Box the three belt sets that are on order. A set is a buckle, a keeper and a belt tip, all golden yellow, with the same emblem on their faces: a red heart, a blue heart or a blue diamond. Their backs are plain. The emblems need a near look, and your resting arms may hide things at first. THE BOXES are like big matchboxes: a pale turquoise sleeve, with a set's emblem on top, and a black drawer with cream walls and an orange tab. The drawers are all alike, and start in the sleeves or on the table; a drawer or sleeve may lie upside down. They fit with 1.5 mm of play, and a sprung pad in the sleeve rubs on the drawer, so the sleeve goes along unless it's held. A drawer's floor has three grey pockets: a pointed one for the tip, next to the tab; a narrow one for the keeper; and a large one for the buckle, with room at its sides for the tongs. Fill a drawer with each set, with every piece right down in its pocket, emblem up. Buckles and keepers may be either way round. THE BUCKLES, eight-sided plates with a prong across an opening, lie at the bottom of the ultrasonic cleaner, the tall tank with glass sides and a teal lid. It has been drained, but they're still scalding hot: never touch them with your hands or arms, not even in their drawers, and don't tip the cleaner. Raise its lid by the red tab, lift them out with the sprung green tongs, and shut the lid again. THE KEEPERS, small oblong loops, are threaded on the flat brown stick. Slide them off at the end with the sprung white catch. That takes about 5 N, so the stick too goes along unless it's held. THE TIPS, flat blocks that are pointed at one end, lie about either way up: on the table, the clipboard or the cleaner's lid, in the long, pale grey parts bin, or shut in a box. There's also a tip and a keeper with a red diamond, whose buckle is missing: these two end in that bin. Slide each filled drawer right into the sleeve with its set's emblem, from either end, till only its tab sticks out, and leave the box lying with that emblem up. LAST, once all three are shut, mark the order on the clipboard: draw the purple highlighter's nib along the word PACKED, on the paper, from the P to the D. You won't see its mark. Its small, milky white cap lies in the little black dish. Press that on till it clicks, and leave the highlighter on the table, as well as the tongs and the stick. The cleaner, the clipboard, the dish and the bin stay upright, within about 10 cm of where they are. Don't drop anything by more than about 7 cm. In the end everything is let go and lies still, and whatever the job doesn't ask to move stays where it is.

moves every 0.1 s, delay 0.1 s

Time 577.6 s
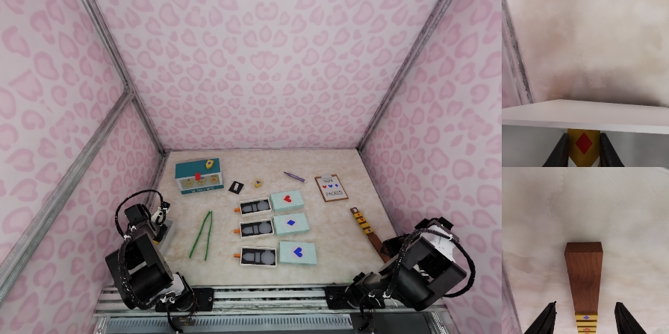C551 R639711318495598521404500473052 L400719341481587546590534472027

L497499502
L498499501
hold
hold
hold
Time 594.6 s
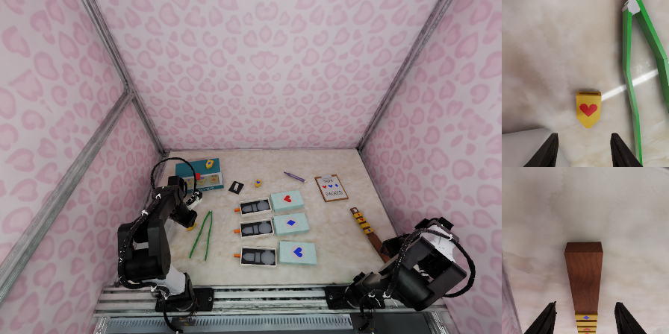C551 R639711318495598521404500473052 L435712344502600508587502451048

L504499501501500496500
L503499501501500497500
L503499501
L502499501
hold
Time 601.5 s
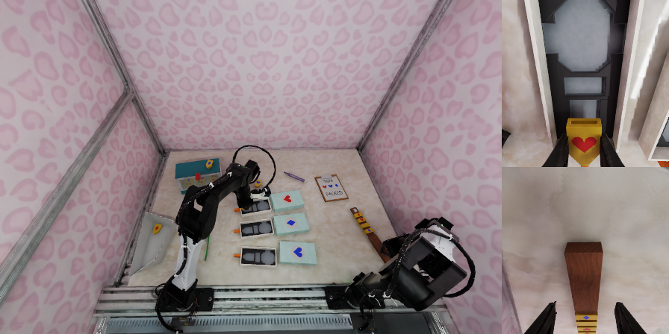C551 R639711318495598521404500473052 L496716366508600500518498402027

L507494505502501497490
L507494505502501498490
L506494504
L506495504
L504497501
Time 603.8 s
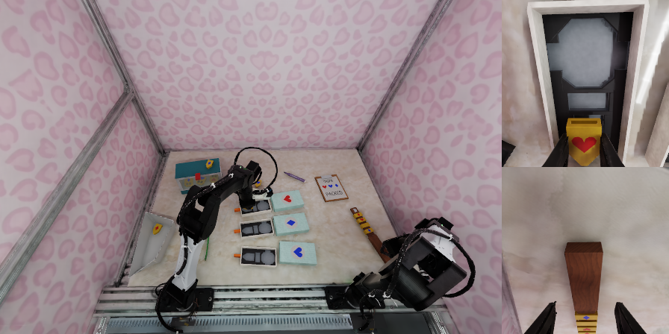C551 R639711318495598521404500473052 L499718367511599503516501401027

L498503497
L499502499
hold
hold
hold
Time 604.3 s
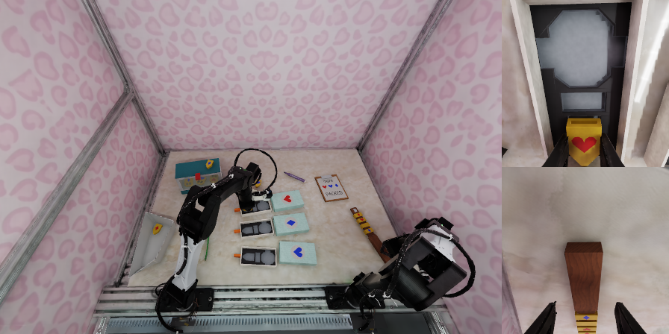C551 R639711318495598521404500473052 L499719367511599502516500401027

hold
L499501500
L499502500
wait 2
L500502500
L500503500
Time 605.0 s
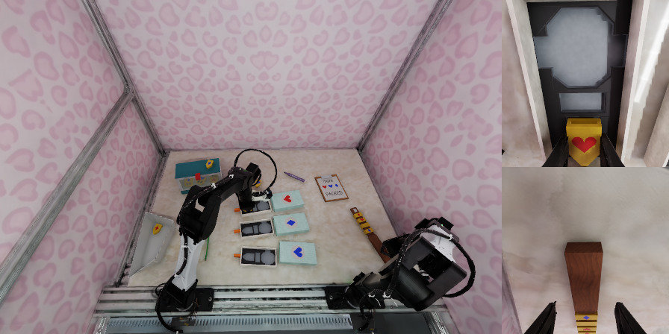C551 R639711318495598521404500473052 L499719366510599502517500401027

L500504500
L500504500
L500504500
L500504500
L500503500
L500504500
L500503500
L500503500
L500503500
L500503500
L500503500
L500503500
L500503500
L500503500
L500503500
L500503500499500500514
L500503500499500500507
L500500500500500500505
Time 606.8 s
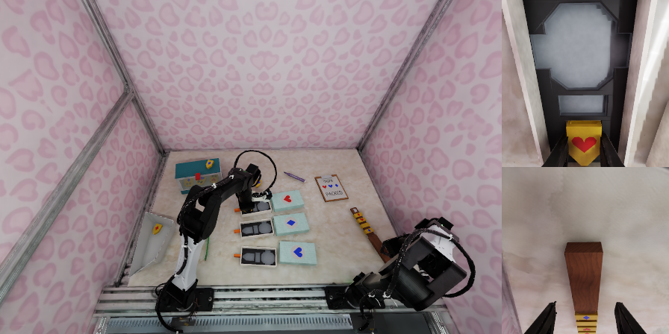C551 R639711318495598521404500473052 L499721366511599502517500401032

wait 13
L499494500
L499488500
L499472500
L500455500
L503443511503493498500
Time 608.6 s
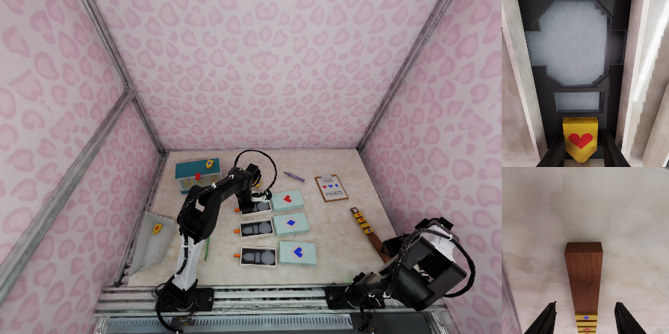C551 R639711318495598521404500473052 L498719365510600499517498401034

L504438519504487496500
L506445524505480495504
L506457525504476495500
L505476525502473495505
L504489526501472495500
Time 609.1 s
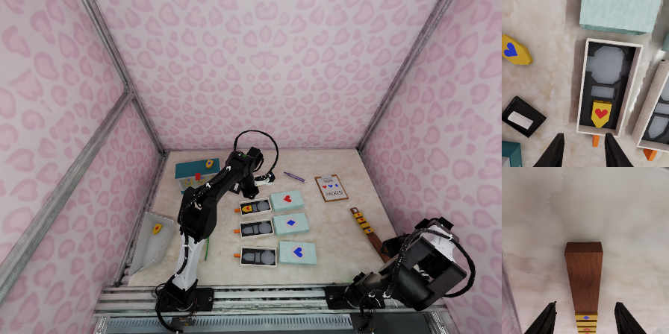C551 R639711318495598521404500473052 L502701374514599508533503406038

L505493528502471495500
L506491532505471494500
L507490535507471493505
L507491537507471493505
L510493540509470493500
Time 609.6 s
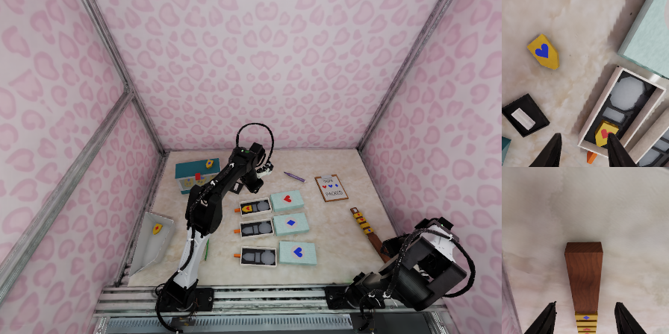C551 R639711318495598521404500473052 L505702382515598513561501421043

L511495541509470493500
L511500539509471493500
L510501538509473494500
L508499532509478495500
L507498528509482495500
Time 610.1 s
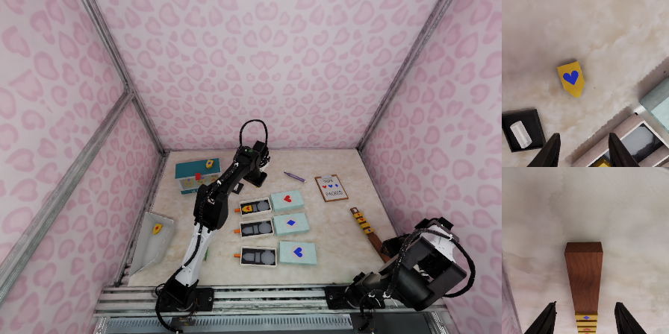C551 R639711318495598521404500473052 L509707392514597521584500445044

L506497524509486496500
L506496524509488496500
L506497522509490497500
L505496521508492497500
L505494520508493497500
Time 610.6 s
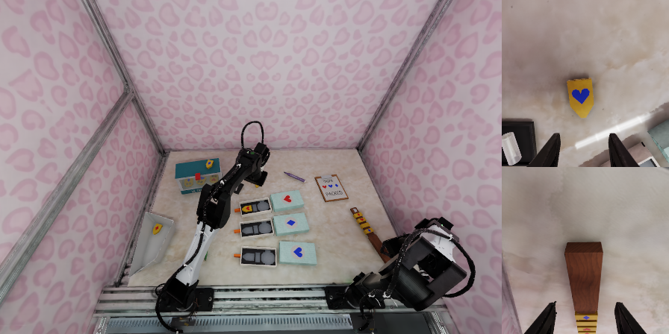C551 R639711318495598521404500473052 L510712396512596525591499459044

L505493520508493497500
L506492520509494497500
L505491520509494497500
L505489518508496497500
L504489515507497498500
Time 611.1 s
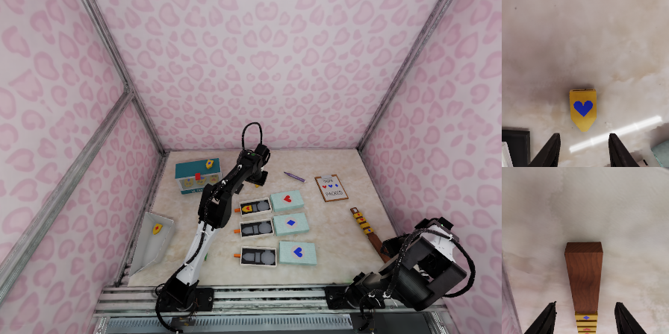C551 R639711318495598521404500473052 L510714399511596527594499465044

L503489514507498499500
L503486513507498499500
L503485514507498498500
L504485513507499498500
L503487511506499499500
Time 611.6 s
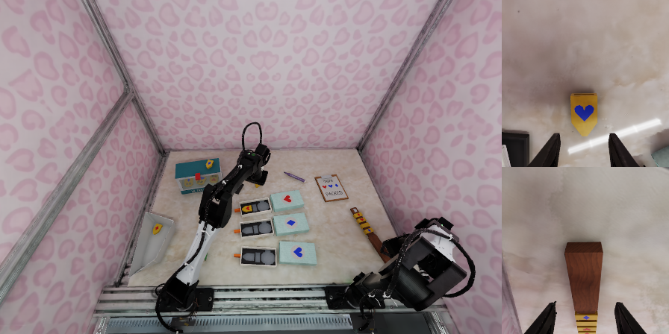C551 R639711318495598521404500473052 L511714400511595529594499466044

L502492507504499499500
L501495504
L501498502
hold
hold
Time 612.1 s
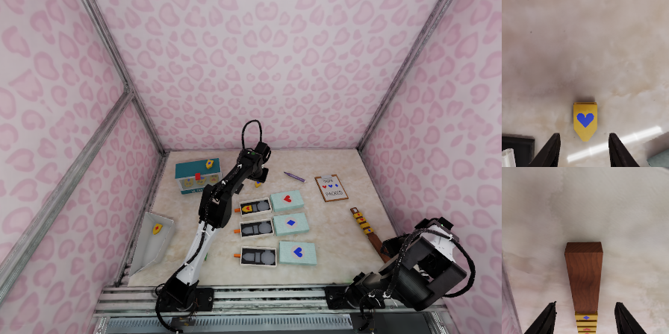C551 R639711318495598521404500473052 L511712403512594533594499467044

hold
L500507500
L501514501
L501515500
L500517499
L500517500
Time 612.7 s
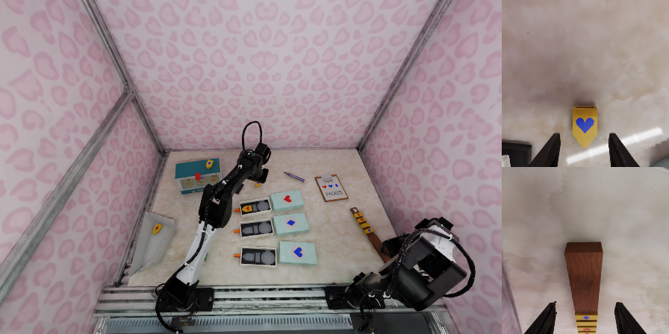C551 R639711318495598521404500473052 L512714403512593534595499467044

L500517499
L500517499
L499515498
L499515498
L499518498
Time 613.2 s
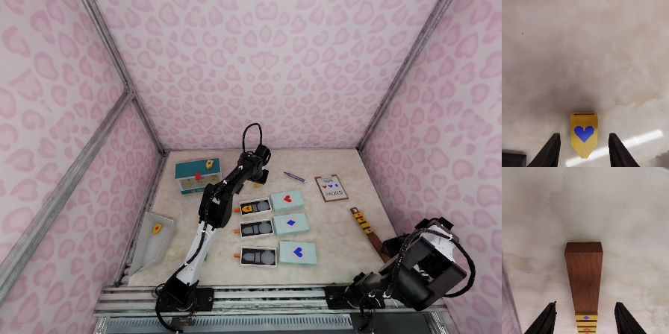C551 R639711318495598521404500473052 L512717404513593535594499467044

L499520497
L498518497
L498516496497500502500
L498514496
L498512496
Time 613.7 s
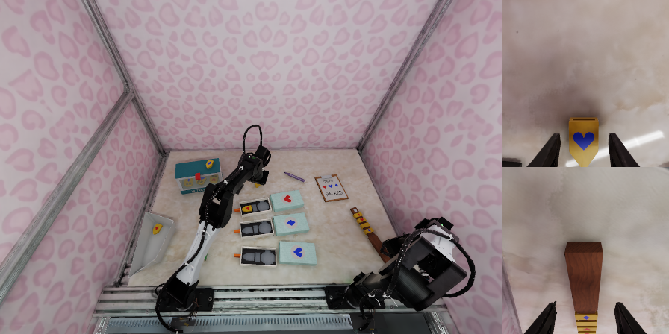C551 R639711318495598521404500473052 L512719404513593535595499467044

L499509496
L499509497
L499509497
L499507497
L499504497
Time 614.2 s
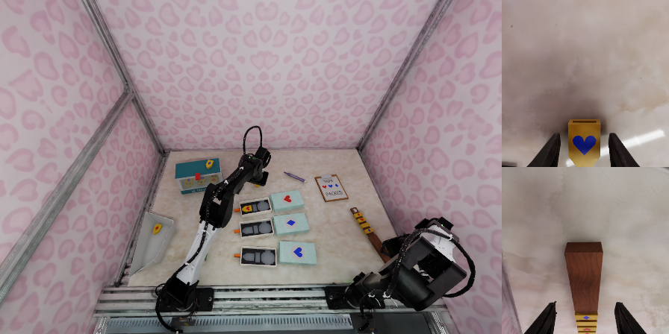C551 R639711318495598521404500473052 L512721404512593534595499467044

L499501498
L499500498
L500498499
L500498499
L500498499
L500497500
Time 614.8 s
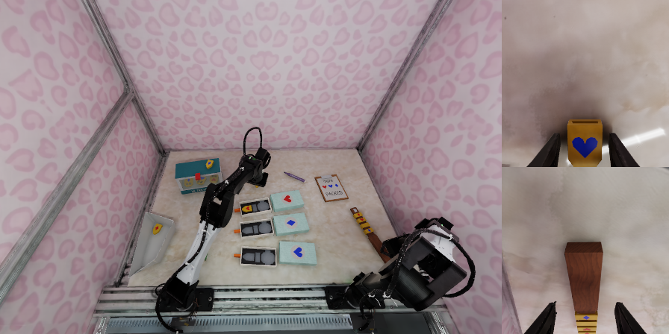C551 R639711318495598521404500473052 L512722404511594532595500467044

L501497500
L501497500
L501497500
L500497500
L500497500501500500460
L500497500501500500460
L500497500501500500473
L500497500500500499473
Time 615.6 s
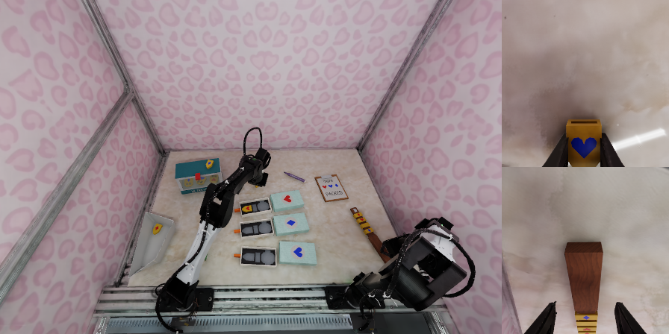C551 R639711318495598521404500473052 L511722404511594533595500468027

L500497500500500499473
L500483500501500499490
L500469499503500498490
L500454495504502498490
L500440492506504497490
L499443481505509497490
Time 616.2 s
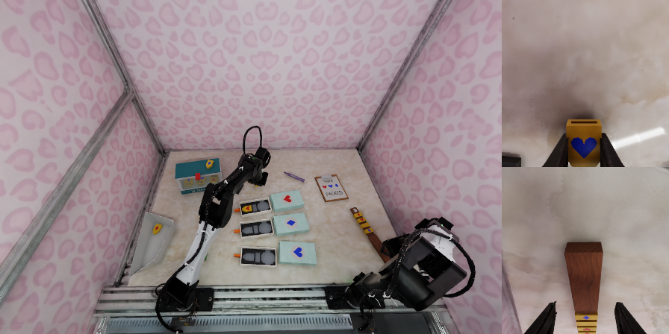C551 R639711318495598521404500473052 L511718402511594533595500467027

L498454470504514498490
L500472474502513499490
L503479475503515498490
L505482474503518497490
L503483472502517498490
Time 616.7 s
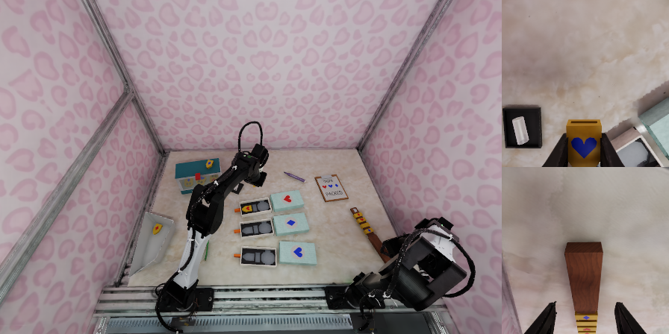C551 R639711318495598521404500473052 L508705391515593532590501456027

L505479471504519497490
L506480470505520496490
L505486468504520496490
L506489468504521496490
L506491467504522496490
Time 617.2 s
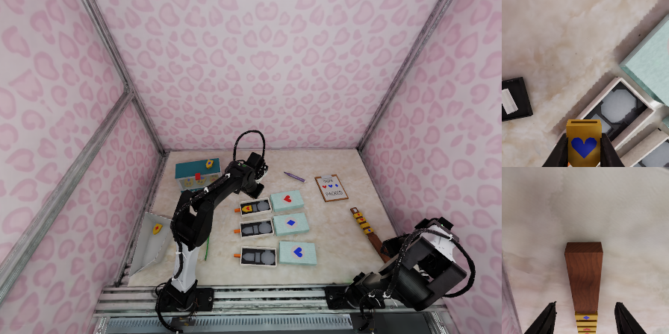C551 R639711318495598521404500473052 L506703375520594527579501438027

L506492468503521496490
L507492467503522496490
L507492466503522496490
L506494467503521496490
L505495465502522496490
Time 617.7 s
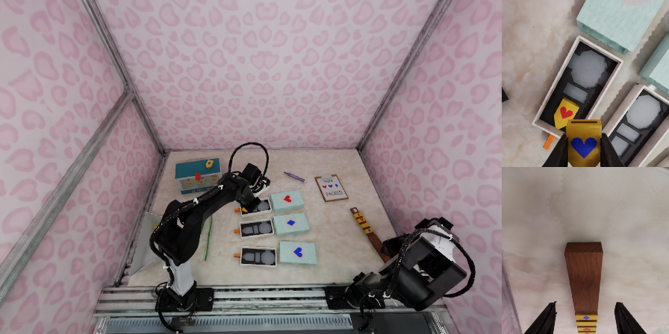C551 R639711318495598521404500473052 L504703359526594521562501422027

L505495464502522496490
L505496465502521496490
L505497463502521497490
L505498462501522497490
L505499464501521497490
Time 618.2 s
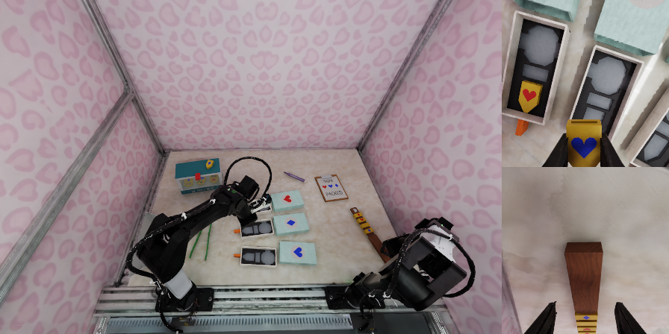C551 R639711318495598521404500473052 L503703343530594515542501409027

L504500463500521496490
L503501460500521497490
L503501462499520497490
L504501461499521497490
L503502460499521497490
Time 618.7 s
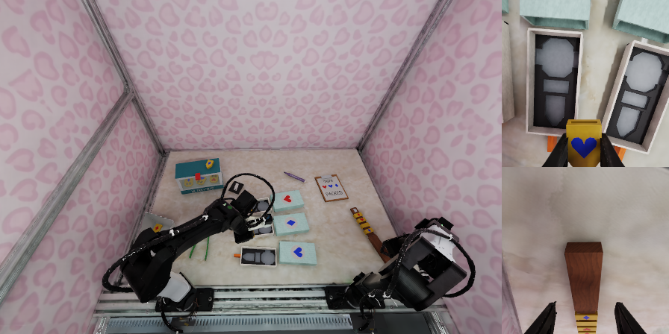C551 R639711318495598521404500473052 L501704327533594508519502402027

L501504460498520498490
L502502472498514498490
L504507482497510498490
L504513488497507498490
L504516490497506498490
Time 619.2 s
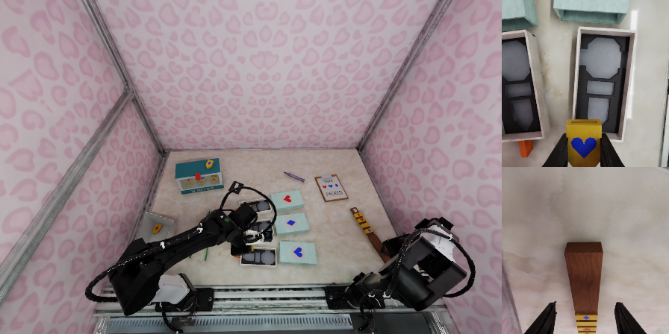C551 R639711318495598521404500473052 L500707316533594502501502400027

L507514493498505497490
L509510496499505496490
L510509497499504496490
L509509496498504496490
L508509496498504497490
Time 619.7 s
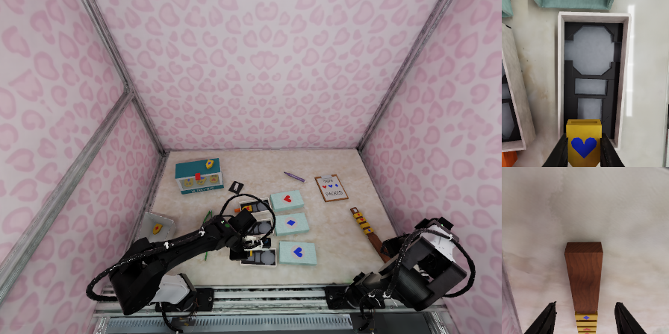C551 R639711318495598521404500473052 L499712314533595501498502400027

L508509496498504497490
L508508496498504497490
L508506497497503498490
L507504498497503498490
L507503498497503498490
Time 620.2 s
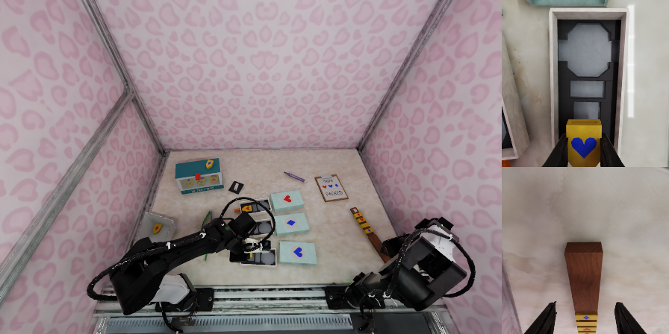C551 R639711318495598521404500473052 L500715313533594501496502400027

L507502498497503498490
L507502498497502498490
L506501498498502498490
L505498500
L504497501
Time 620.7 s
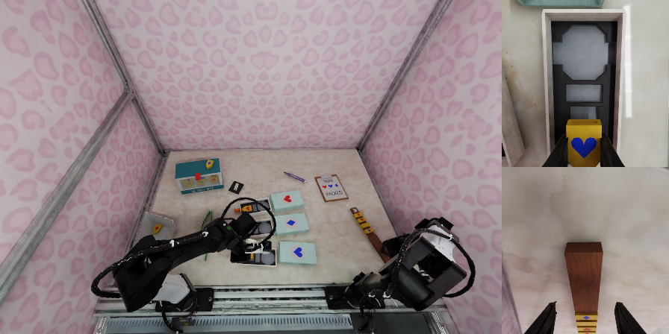C551 R639711318495598521404500473052 L501716312534594498495500400027

L503498501
L502498501
L501498502
L501498502
L501498502
L501498502
hold
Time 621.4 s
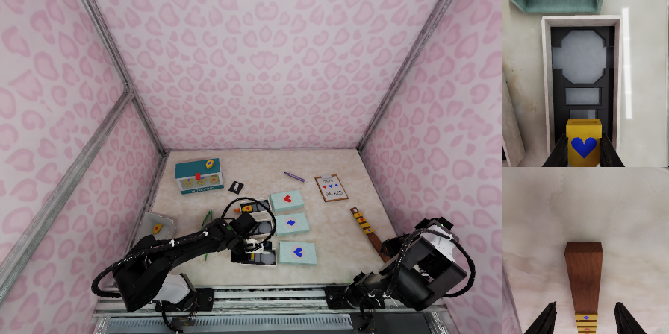C551 R639711318495598521404500473052 L501715312535594498494500400027

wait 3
L500504500
L501507500
L501510500
L500509499
L499510498
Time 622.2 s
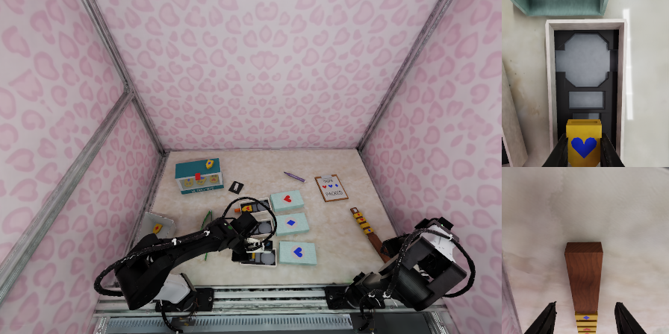C551 R639711318495598521404500473052 L502716313536593498494501400027

L497512497
L496514496
L495513495
L495511495
L495509495
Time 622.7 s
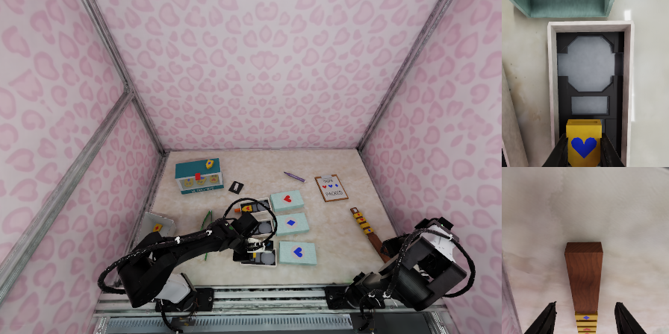C551 R639711318495598521404500473052 L503717314537593499494501400027

L494509494
L494509494498499502490
L494508494498499502490
L495507495
L497504497
